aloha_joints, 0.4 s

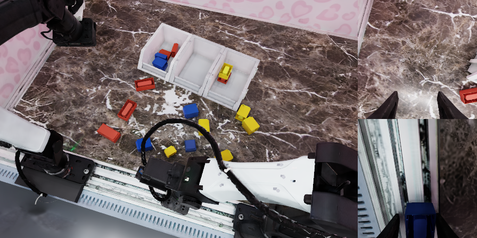R joints 88 88 41 -32 1 2, 14 -40 17, 2 18 -98, 100 -9 0, 48. L joints 2 83 65 -49 -6 -13, 336 334 151, 38 12 -92, 29 -96 0, 51. Camera -93 -75 714, 42 11 -90, 27 -96 1
[0.036, 1.449, 1.136, -0.850, -0.099, -0.233, 0.57, 1.528, 1.542, 0.713, -0.559, 0.024, 0.036, 0.53]

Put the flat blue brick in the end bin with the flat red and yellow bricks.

[0.036, 1.449, 1.136, -0.850, -0.099, -0.233, 0.57, 1.526, 1.542, 0.713, -0.559, 0.018, 0.032, 0.48]
